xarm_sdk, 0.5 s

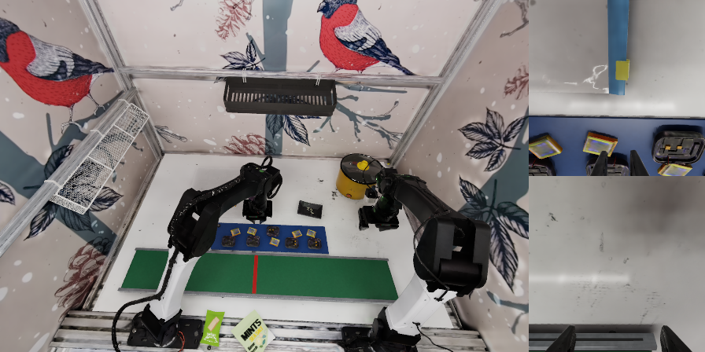R 329 -343 79, 0 0 -100, 0 -100 0, 64. L 356 62 47, -3 2 -100, 1 -100 -2, 19. Camera -82 29 809, 66 2 -75, 4 -100 1
right.set_servo_cartesian([328.6, -343.1, 78.9, 179.9, 0.1, -0.2])
right.set_gripper_position(591)
left.set_servo_cartesian([356.0, 62.5, 46.8, -179.1, 1.4, 0.9])
left.set_gripper_position(175)

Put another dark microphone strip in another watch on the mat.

right.set_servo_cartesian([328.7, -343.0, 78.9, 180.0, 0.0, -0.1])
left.set_servo_cartesian([388.5, 141.9, 66.8, -180.4, 0.3, 1.4])
left.set_gripper_position(178)
